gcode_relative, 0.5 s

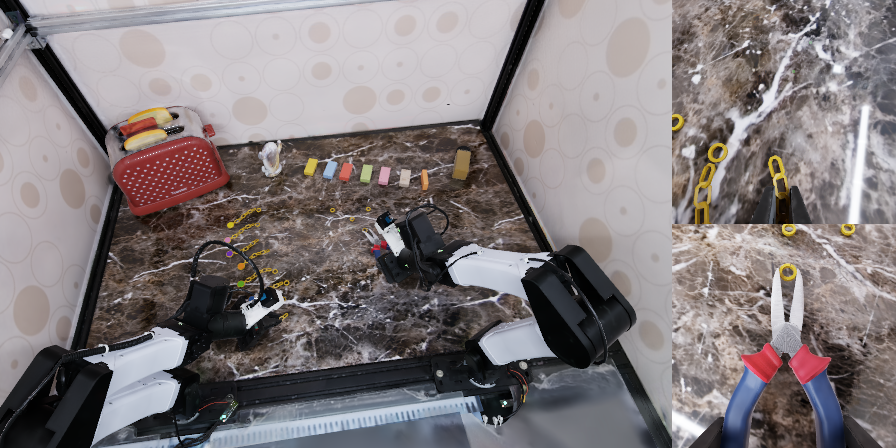R 273 -163 36, 53 28 -80, 47 -88 0, 65. L 158 124 13, 25 -72 -64, -95 -31 -1, 9. Camera -178 -2 859, 57 -4 -82, -11 -99 -2

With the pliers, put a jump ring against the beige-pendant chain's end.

T1 G91 G1 X0.2 Y-0.1 Z0.2 A0.2 B0.0 C0.0 S24.4
T2 G91 G1 X0.0 Y0.0 Z0.0 A0.0 B0.0 C0.0 S8.2
